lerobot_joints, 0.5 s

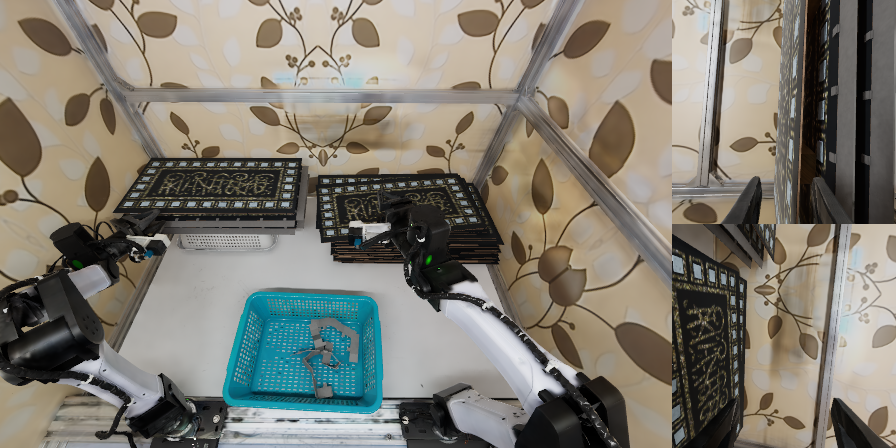R joints 20 72 53 8 0 -91, 400 -163 312, 93 33 -18, 17 6 98, 65. L joints 37 102 57 30 63 96, 436 438 224, 88 -47 -11, -14 -4 -99, 33. Camera -56 -58 798, 64 1 -77, 1 -100 -1
{"right_j1.pos": 19.5, "right_j2.pos": 71.8, "right_j3.pos": 53.1, "right_j4.pos": 8.5, "right_j5.pos": 0.4, "right_j6.pos": -90.5, "right_grip.pos": 69, "left_j1.pos": 36.8, "left_j2.pos": 101.6, "left_j3.pos": 56.8, "left_j4.pos": 30.1, "left_j5.pos": 62.8, "left_j6.pos": 96.5, "left_grip.pos": 36}

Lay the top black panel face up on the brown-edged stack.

{"right_j1.pos": 19.5, "right_j2.pos": 71.8, "right_j3.pos": 53.1, "right_j4.pos": 8.5, "right_j5.pos": 0.4, "right_j6.pos": -90.5, "right_grip.pos": 70, "left_j1.pos": 27.6, "left_j2.pos": 101.9, "left_j3.pos": 56.6, "left_j4.pos": 30.6, "left_j5.pos": 39.6, "left_j6.pos": 96.1, "left_grip.pos": 36}
